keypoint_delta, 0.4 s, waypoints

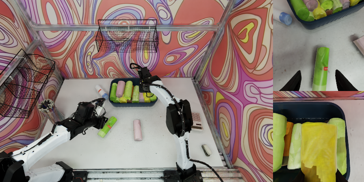R 65 746 631, 2 84 55, 100 -1 -2, 37. L -208 753 413, 32 74 59, 90 -4 -43, 58. Camera 885, 0 77 63, 100 0 0

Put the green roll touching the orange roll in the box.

R503497502535500497460501499 L477531441504509480504503498
